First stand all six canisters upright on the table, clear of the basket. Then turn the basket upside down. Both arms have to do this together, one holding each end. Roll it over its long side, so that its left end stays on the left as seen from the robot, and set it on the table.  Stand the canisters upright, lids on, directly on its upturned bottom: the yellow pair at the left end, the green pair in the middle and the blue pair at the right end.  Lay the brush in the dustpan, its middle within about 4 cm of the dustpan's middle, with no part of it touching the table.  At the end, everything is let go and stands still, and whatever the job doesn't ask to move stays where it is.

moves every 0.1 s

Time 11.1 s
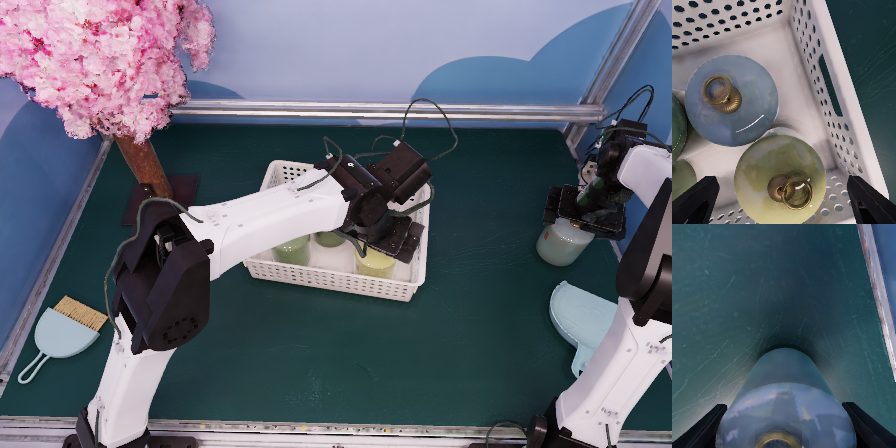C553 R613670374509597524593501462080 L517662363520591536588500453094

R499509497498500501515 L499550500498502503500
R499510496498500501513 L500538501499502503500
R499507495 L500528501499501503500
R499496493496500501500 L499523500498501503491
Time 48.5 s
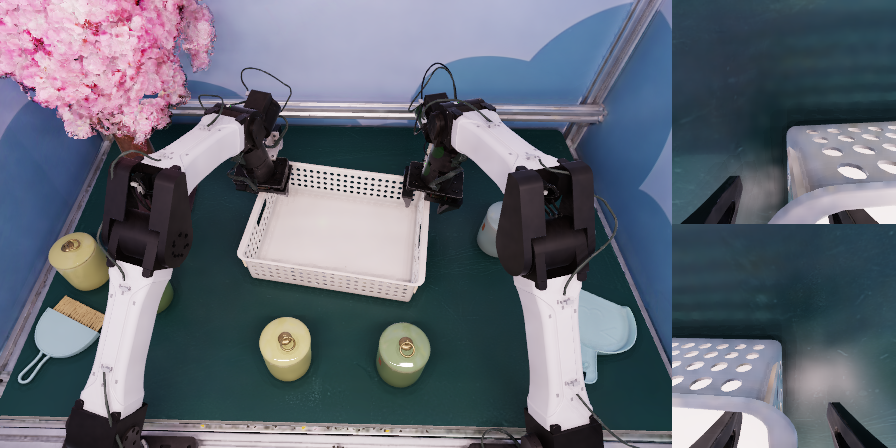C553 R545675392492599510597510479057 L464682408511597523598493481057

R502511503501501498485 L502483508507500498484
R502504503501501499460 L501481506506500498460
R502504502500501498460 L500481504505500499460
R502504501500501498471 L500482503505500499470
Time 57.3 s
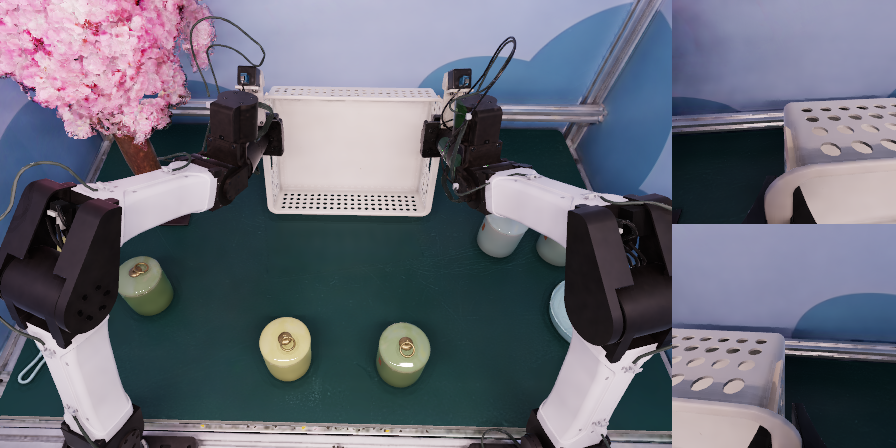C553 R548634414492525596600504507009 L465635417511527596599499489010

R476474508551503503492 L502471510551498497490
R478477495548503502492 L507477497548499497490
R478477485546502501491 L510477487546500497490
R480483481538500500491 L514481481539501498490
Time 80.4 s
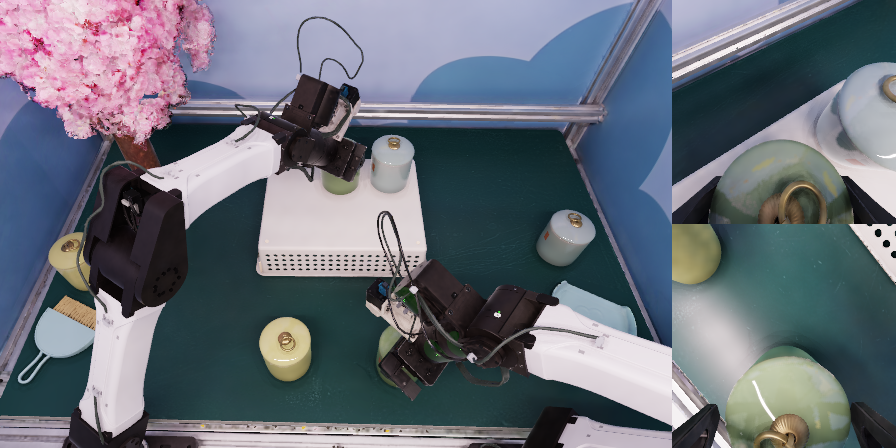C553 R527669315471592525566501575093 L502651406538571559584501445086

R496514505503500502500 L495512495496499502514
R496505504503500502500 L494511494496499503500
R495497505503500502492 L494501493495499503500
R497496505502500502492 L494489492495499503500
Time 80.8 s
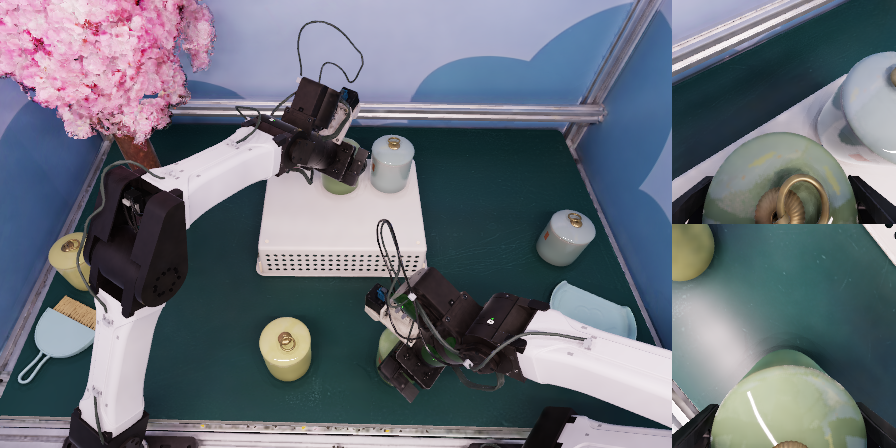C553 R526672316470592525566501575088 L501652405537573558584501445093

R498496504502500501460 L494469493495499503500
R499495503502500501460 L495451495497499502500
R499496502501500501460 L494441496499499501500
R500496502501500500460 L491445494498499502500
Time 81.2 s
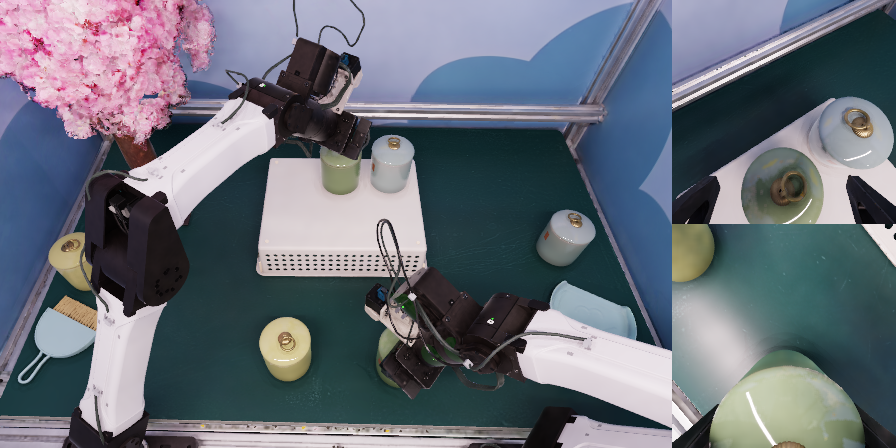C553 R526672316470592525566501575080 L502633406539569561584501445093

R498483502502500501460 L472470482497493503500
R496469504502499502490 L455493471496487503500
R494450516503501503490 L437516455493483504500
R489433530505503505490 L430503456499480500500
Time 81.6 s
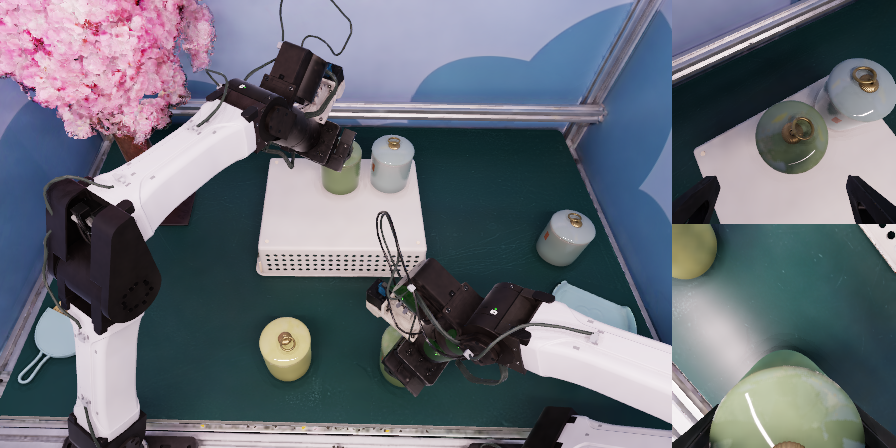C553 R527666317471593524567501574080 L490636394530577557587502452093

R485426548506505506490 L427489461505478497500
R485430556505506504490 L428487464508477496500
R482444561504506502490 L430493463507477497500
R479452562504505502490 L430501462505477498500
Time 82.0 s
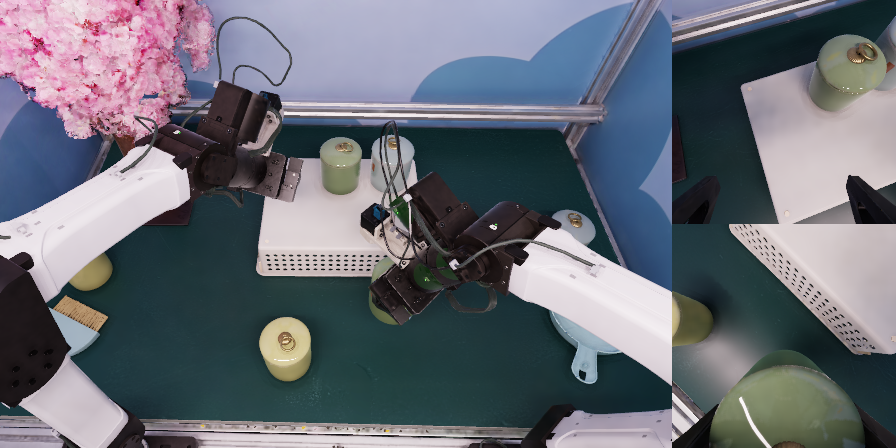C553 R522647335471591530574501568080 L468638379519575563595502469093

R471463564503505502490 L430504461504477498500
R467468567504506502490 L429506460504477498500
R464473568504506502490 L429506460503478498500
R464475568504508502490 L429506461503478498500
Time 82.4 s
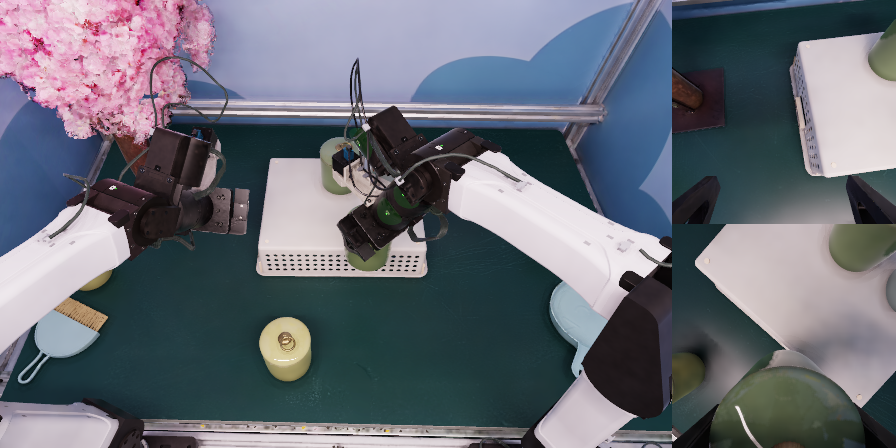C553 R512642357474592530577501564080 L446642366506574566599501490093

R466474568505509503490 L426506467503478499500
R468473567506510504490 L425507471502479499500
R477485551506508504490 L422505481501480499500
R486497535506506503490 L423504487501482500500
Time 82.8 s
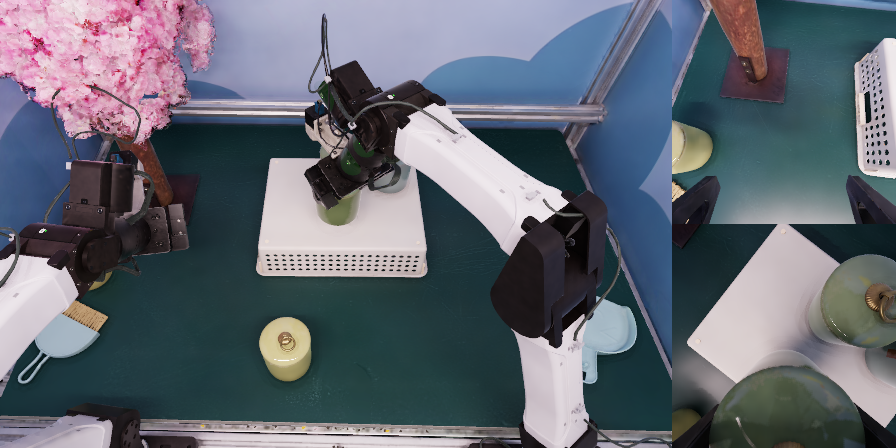C553 R501640376473590534581502559080 L419645358489573567599500516093

R497504516504504502490 L424502496501484500500
R498503512505503502490 L426501501501486501500
R499505510505503502490 L425498508501487501500
R499505510505503502490 L425495513502487501500
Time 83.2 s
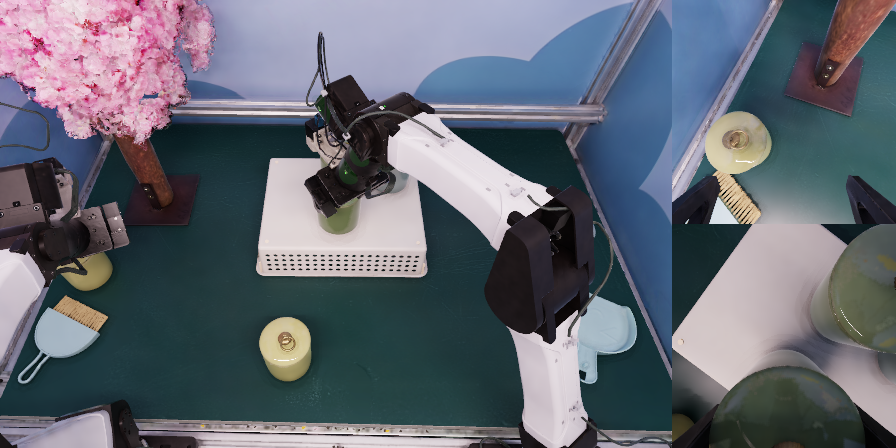C553 R502648376476592530582502558080 L392649358475575561593500538093

R499500510505503502490 L438501515504490502500
R499496510505502502490 L451511515506493503500
R499493510505502502490 L475521508504497502500
R500495509504502501490 L489529502501499501500
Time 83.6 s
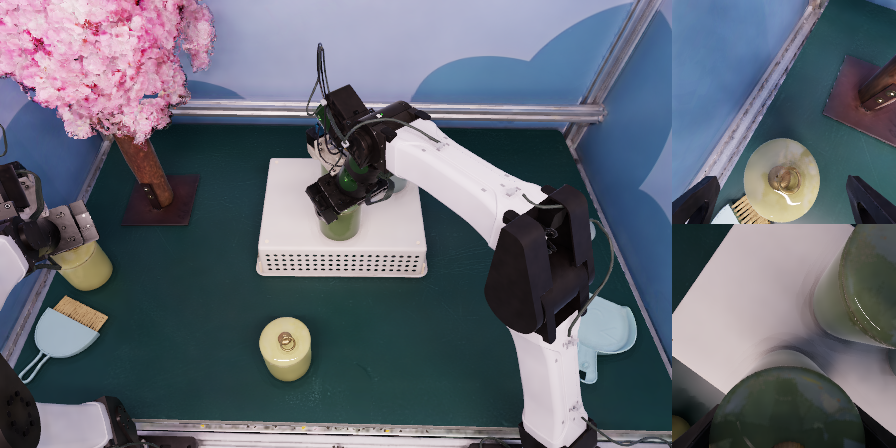C553 R502651375477593529582502557080 L378655361469574560589501546093

R500494509504502501490 L498519500
R500494509504502501490 L497505501
R500494509504502501490 L497496502
R500494509504502501490 L498496501
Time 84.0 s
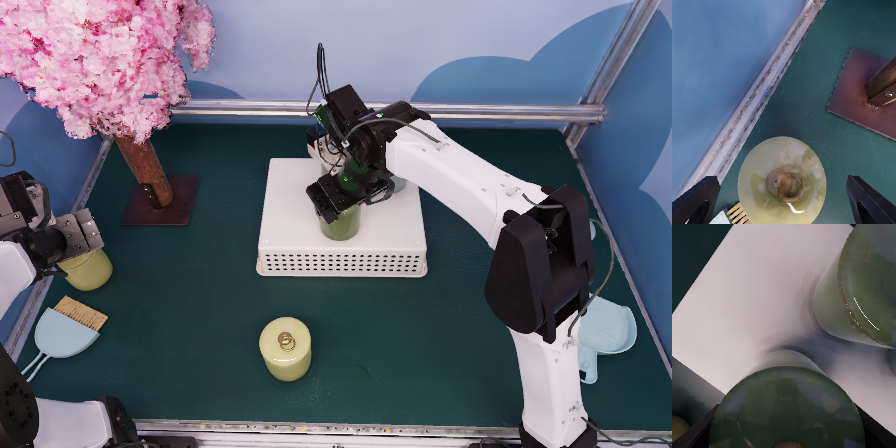C553 R502651376477593530582502557080 L378659361468573560589501546093

R499494509504502501490 L499498499
R499494507504501501490 L499499498
R498495505503501501490 L499499498
R498496503 L499499498
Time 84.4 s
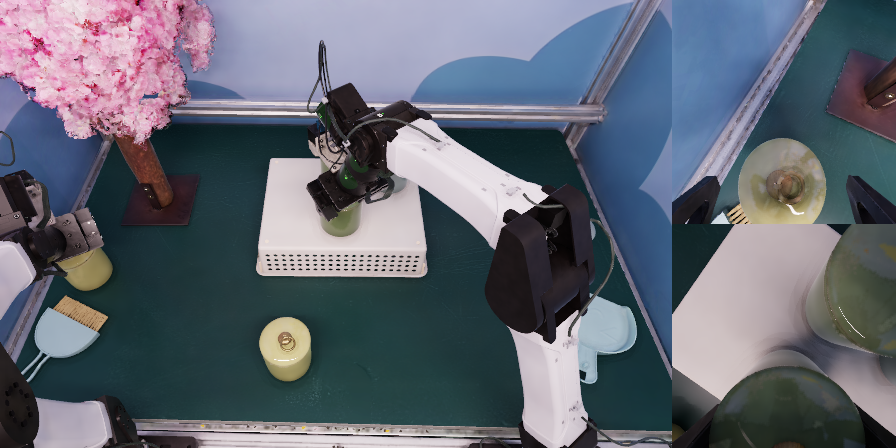C553 R502650377477592532583501556080 L378659362468573561589501546093

R498496502 L499499498
R499497501
R499497500
R499497500
R499497500
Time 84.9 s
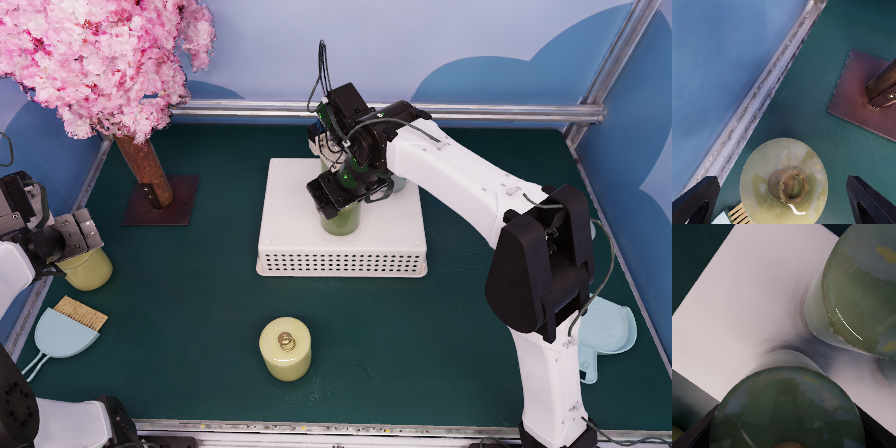C553 R502650378477592533583501556080 L378659361468573560589501546093

R499497500
R499497500
R499497500
R499497500
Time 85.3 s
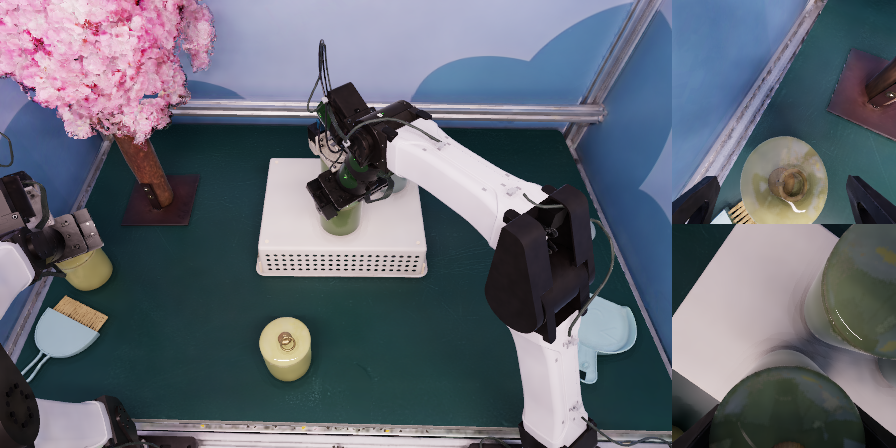C553 R502650378477592533583501556080 L378659361468573560589501546093

R499498500
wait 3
R500504500 L498506505501500500500
R499508500 L496512510502500501500
R500508500 L496523510
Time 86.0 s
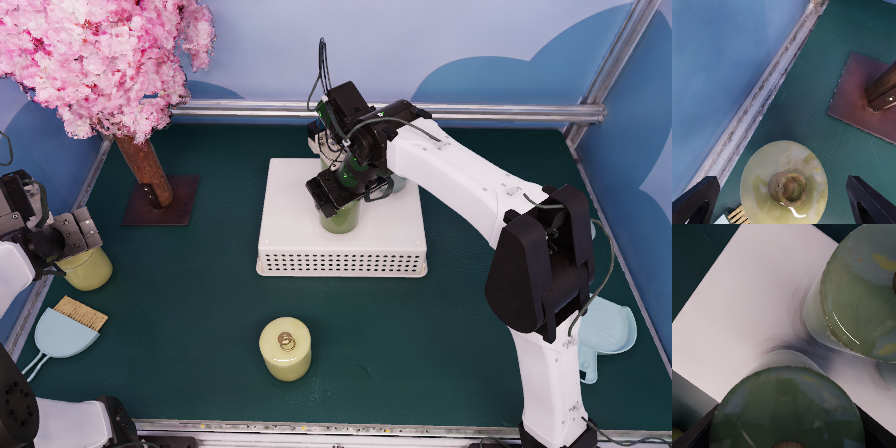C553 R502649378476591534583501556080 L377659362468572561589501546093

R501509499 L498535507
R502510497499500499515 L500540502
R502509497498500499515 L500537502500500500500
R503508496498500499513 L499523503
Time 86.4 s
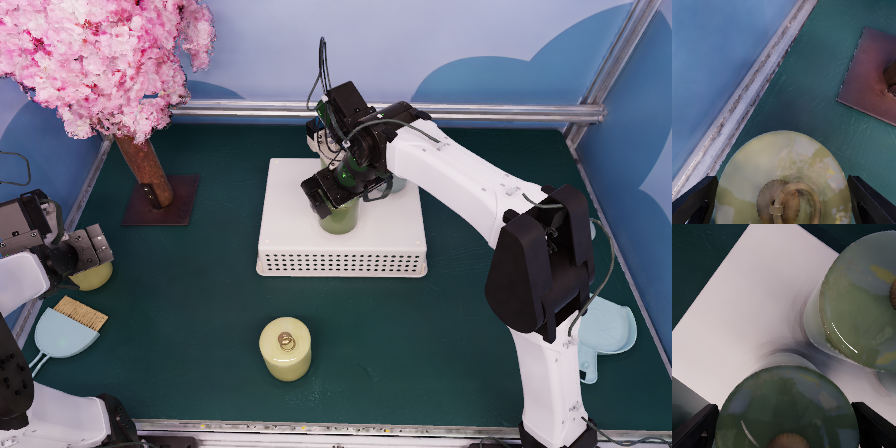C553 R501649379475590536583501556093 L378671361469574559589501546093

R506510492496500497500 L499512504
R507501489495500496500 L499503503501500501492
R508489488494500496500 L500502502501500500492
R509470489495500496500 L500503501500500500460
